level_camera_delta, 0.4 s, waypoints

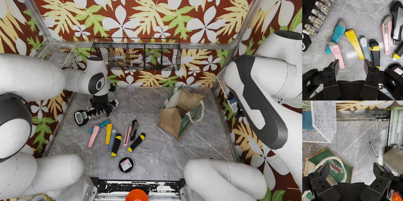R 356 506 378, 1 100 5, -2 5 -100, 85. L -274 704 479, -9 97 -23, 94 0 -35, 49. Camera 887, 0 77 63, 100 -1 0

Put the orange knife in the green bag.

R500500500500500500500 L499626503488446501501
